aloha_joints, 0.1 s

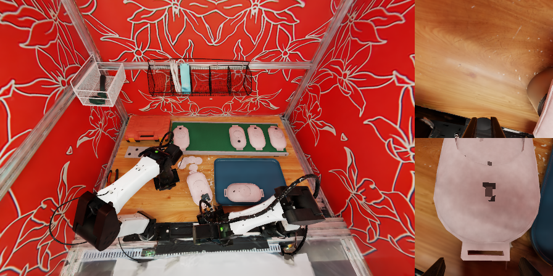R joints 97 102 55 -31 42 69, 75 35 44, 64 24 -73, 38 -92 3, 71. L joints -29 72 55 -73 0 -49, 167 210 111, 0 0 -100, 34 -94 0, 16. Camera -150 61 856, 63 -4 -78, -3 -100 2
[-0.505, 1.262, 0.960, -1.277, 0.003, -0.853, 0.18, 1.689, 1.776, 0.959, -0.542, 0.734, 1.209, 0.79]

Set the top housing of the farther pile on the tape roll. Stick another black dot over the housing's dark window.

[-0.505, 1.262, 0.960, -1.277, 0.003, -0.853, 0.12, 1.738, 1.783, 0.899, -0.433, 0.944, 1.251, 0.79]
